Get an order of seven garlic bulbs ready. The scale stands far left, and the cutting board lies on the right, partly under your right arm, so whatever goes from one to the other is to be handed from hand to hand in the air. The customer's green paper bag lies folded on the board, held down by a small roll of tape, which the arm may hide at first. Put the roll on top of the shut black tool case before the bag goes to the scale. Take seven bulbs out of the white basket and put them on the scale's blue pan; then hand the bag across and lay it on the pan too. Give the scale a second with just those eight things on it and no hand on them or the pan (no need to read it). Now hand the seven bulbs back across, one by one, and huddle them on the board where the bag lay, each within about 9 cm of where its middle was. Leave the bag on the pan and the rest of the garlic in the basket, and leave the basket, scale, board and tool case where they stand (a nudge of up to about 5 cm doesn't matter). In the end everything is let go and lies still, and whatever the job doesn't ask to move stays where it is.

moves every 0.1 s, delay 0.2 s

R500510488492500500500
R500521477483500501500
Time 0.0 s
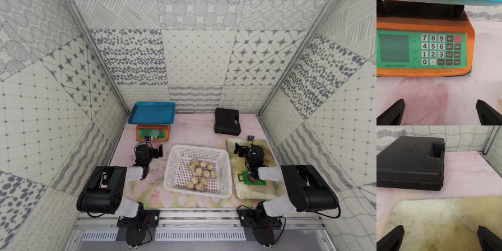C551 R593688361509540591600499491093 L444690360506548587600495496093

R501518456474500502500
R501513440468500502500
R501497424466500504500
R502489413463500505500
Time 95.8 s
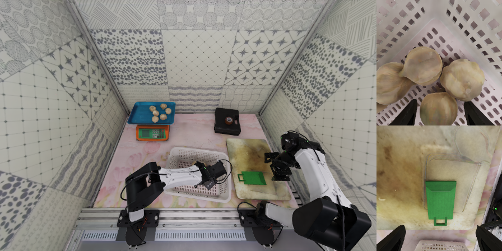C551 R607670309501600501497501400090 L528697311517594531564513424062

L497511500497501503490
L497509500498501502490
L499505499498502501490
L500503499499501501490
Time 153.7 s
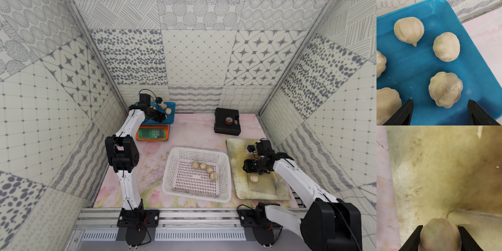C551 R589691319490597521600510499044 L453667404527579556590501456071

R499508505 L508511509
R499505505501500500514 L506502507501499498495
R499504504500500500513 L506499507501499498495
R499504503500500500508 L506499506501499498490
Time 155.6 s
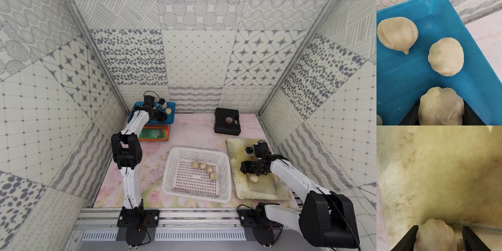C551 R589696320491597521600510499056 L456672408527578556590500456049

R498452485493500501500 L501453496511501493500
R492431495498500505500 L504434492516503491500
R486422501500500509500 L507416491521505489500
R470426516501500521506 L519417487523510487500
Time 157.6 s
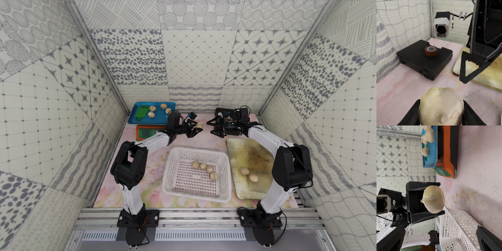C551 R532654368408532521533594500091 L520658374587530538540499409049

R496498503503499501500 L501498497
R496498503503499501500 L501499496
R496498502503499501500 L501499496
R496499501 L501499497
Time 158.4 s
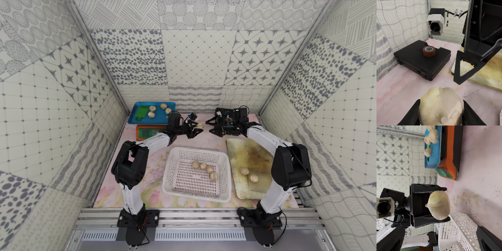C551 R530653369407531521532595505091 L521659373588529537539499408049

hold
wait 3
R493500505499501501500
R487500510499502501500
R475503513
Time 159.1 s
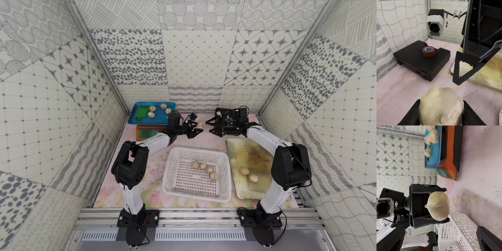C551 R530653369407531522532595504091 L521659373588529536538499408049

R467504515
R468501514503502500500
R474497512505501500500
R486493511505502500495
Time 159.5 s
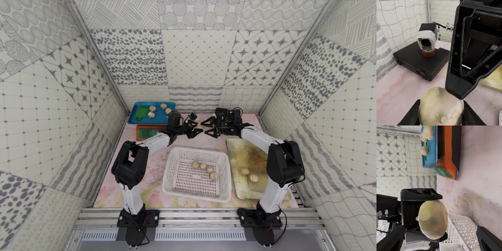C551 R522658370407531519532595500091 L521659373588529536538499408049

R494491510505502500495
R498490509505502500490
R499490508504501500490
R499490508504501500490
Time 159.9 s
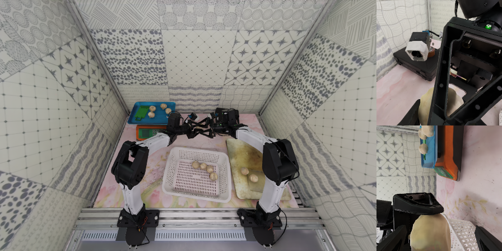C551 R517660371407531519532595501086 L521659373588529536538499408049

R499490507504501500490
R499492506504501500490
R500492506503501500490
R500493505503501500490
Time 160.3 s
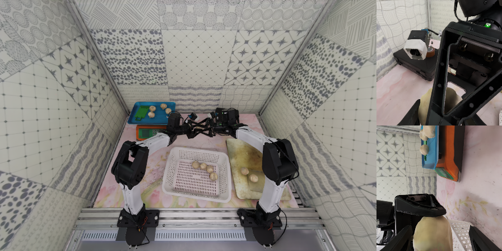C551 R517659371407531519532595502071 L521659373588529536538499408049

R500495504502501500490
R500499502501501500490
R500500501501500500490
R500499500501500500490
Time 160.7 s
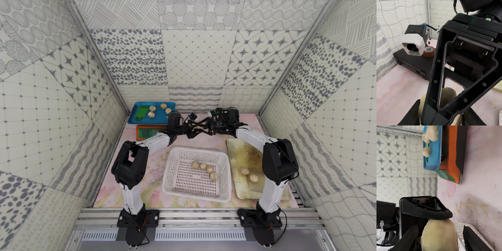C551 R517657372407531520532595504056 L521659373588529536538499408049

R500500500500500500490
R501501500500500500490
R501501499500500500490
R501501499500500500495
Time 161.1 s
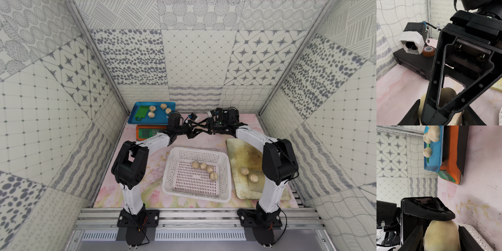C551 R516657373407530521532595505046 L521659373588530536538499408049

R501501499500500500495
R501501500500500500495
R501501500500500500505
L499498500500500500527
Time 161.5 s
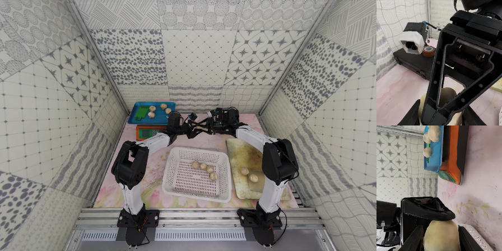C551 R516657373407530521532595505045 L521659373588530536538499408049

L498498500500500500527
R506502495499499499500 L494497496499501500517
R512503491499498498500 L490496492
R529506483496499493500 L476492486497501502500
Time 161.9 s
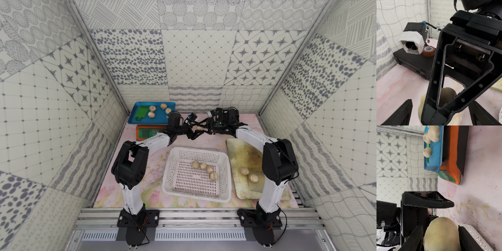C551 R516657373407530521532595505045 L521659373588530536538499408074

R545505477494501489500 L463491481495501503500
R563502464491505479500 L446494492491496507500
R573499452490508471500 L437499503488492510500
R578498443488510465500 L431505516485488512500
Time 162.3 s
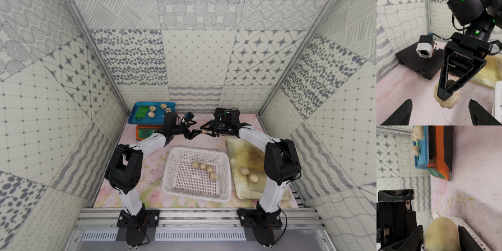C551 R522662371409537520538593500045 L517655371588529536538498408074

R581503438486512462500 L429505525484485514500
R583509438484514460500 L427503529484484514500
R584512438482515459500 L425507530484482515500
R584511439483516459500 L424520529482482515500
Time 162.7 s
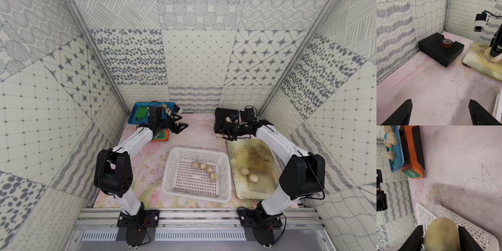C551 R548659358430566527565575487045 L492647378579540547553496415074

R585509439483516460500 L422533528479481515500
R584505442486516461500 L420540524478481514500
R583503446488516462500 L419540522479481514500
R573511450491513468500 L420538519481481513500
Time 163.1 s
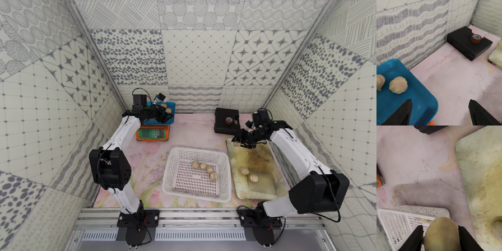C551 R572661345464589527584543467045 L468642391563551559570497428074

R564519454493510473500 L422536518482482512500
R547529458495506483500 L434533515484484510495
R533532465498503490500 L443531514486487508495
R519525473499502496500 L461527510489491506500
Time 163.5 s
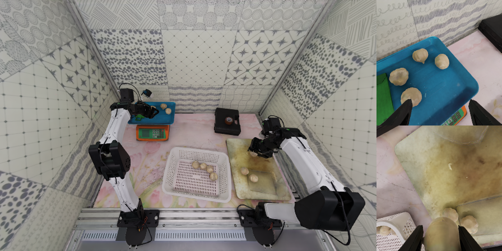C551 R592666331495597522587515453045 L444645400543563564583499445074

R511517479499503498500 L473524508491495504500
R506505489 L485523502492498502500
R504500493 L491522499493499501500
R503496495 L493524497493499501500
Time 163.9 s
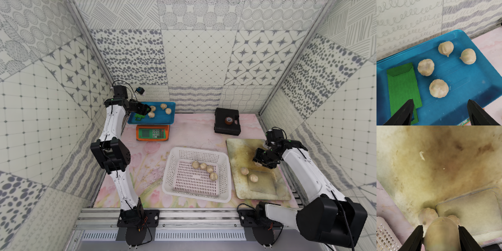C551 R598675323500598518586509450045 L432646405534568566588501453071

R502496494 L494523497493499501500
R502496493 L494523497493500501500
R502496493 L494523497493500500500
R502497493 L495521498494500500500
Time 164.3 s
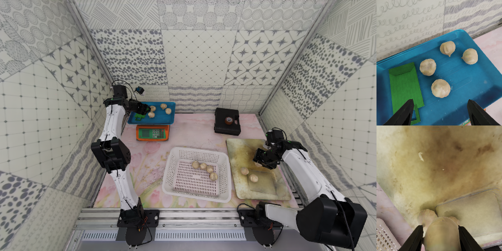C551 R599676323500598519586510450045 L431646405533568565589502454071

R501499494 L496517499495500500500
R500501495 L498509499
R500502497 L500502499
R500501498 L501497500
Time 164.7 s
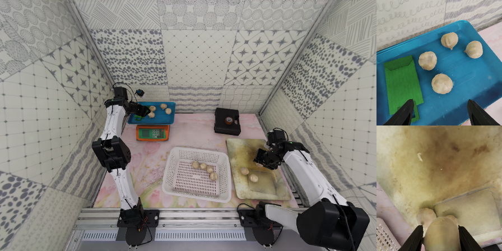C551 R599675322501598520586509450045 L430652405533572561589499454071

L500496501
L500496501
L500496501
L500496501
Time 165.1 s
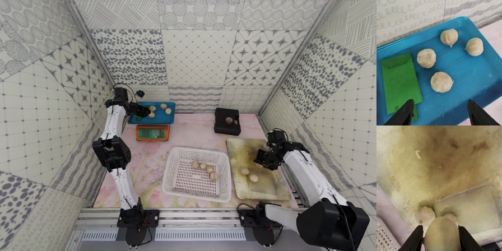C551 R599675321501598519586508450045 L430653404533573560589498454071

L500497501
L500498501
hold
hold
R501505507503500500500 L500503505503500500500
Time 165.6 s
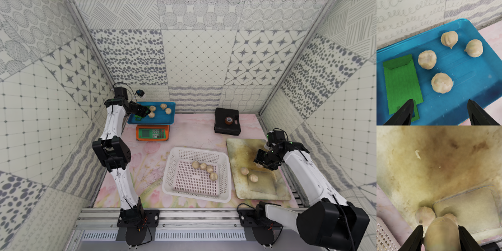C551 R599675321501598518586508449045 L430652405533572561589499454071

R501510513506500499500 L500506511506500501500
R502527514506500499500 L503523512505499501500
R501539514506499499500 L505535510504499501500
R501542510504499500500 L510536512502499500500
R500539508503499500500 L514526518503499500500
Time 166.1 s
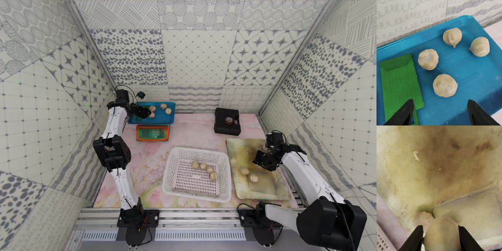C551 R600681322502598520586509449045 L429659406532572561589499454071

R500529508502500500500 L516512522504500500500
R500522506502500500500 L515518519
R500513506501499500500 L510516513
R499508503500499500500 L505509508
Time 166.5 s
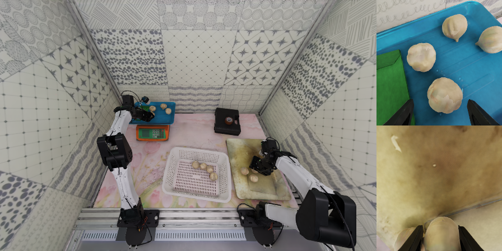C551 R600693320501598518586508449045 L433668409533572561588500453071

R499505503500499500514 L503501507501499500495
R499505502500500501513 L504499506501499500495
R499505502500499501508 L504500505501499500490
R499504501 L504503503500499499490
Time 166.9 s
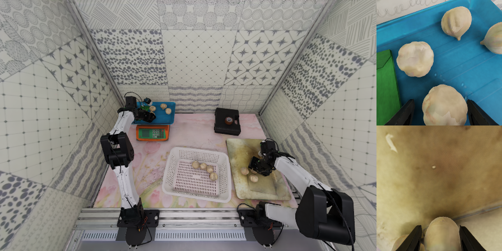C551 R600695321502598519586508449053 L434672411533573560588500453067

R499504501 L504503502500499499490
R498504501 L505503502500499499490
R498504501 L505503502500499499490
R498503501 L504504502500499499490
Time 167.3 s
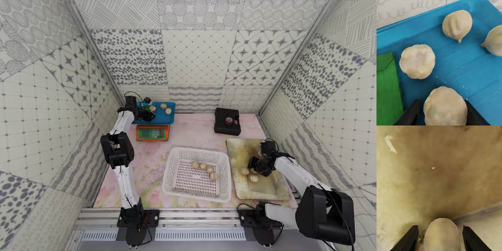C551 R600695321502598519586509449057 L434671412532572561588500453053

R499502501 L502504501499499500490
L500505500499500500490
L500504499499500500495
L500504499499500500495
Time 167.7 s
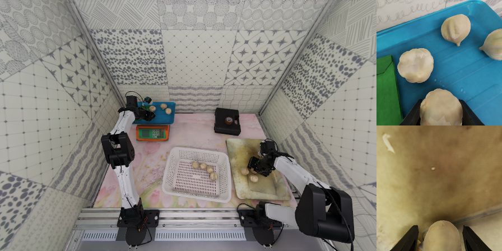C551 R600696321501598519586508449057 L435671413532572562589500454046

L500504499499500500495
L500504499499500500505
L500504499
L500504499
L500504499
L500504499
R499495493497500500500 L501496499501500498500
R498490487494500501500 L502489499503501497500
R497473484492500501500 L501470497507501494500
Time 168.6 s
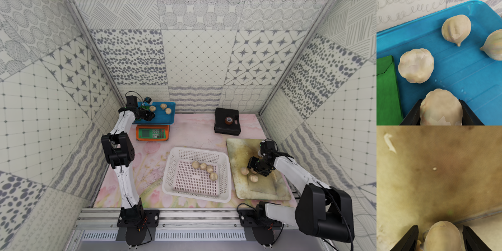C551 R600696321501598519586509450057 L435671413532571562589500454046

R496456485493500501500 L500451494511501492500
R493436494498499503500 L504433490515503490500
R490426498501499505500 L509416487519505489500
R476428512505496514500 L525413484523509490500
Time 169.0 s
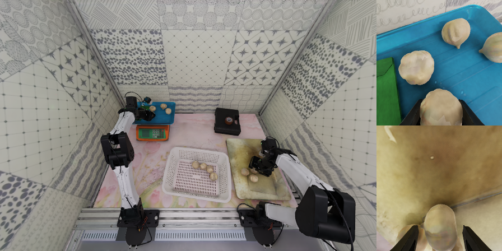C551 R599689319500599513586507449057 L435671413535569564589498454046

R463435523509492521500 L539416481524514491500
R445448536512487531511 L560430475523519491500
R432458545514483538511 L577442472522523491500
R426462550515481542513 L587453468520524490500
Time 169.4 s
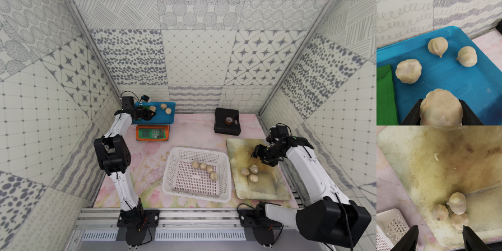C551 R594667327488596523586522454059 L441660407544559568586494449046

R425459554517481544507 L588455467519524490500
R426454557519481544511 L582454468520522490500
R426450558521481545508 L579453469520520490500
R428449558520482544511 L578456468520518489500
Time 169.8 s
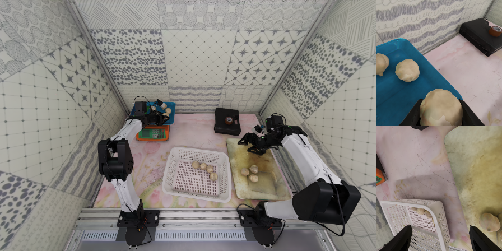C551 R578660339454584527579553468073 L464660398561551560573492432046

R430448559519483543507 L578459468519517489500
R430458555517486537508 L577464468518516489500
R430468549515488531505 L575467469517515489500
R436484533511492521500 L565469472516513490500
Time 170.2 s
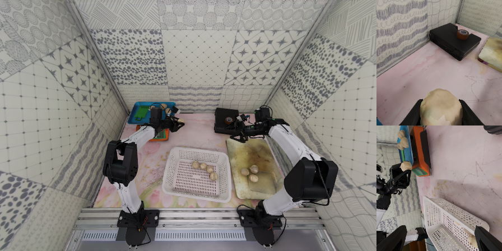C551 R555651359418551527551586491088 L494662385577542548556492418046

R443498523507494513500 L556473477514512492500
R460506510504496507500 L538477486511508494500
R472507504503496503500 L524483492508505496500
R486503502503498502500 L511485498506502497500
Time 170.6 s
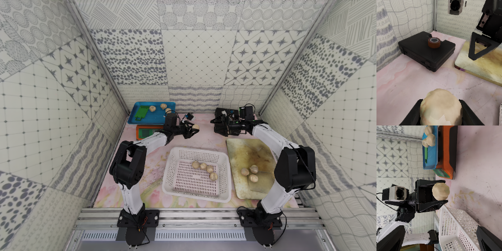C551 R537651368409534523535594501091 L515663375586535538543494410046

R493498503503499501500 L503483502505500497500
R495498503 L500481504505500497500
R496498502 L499481504505500497500
R496498502 L499481504505500497500
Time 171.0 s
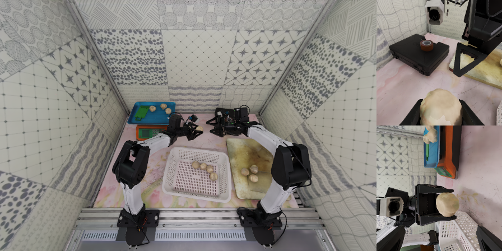C551 R531653369407531520533595503091 L521663372588533535538495408046

R496498502 L500481504505500497500
R496499502 L500481503505500497500
R497499501 L501483502505500497500
R498499501 L501484501504500498500
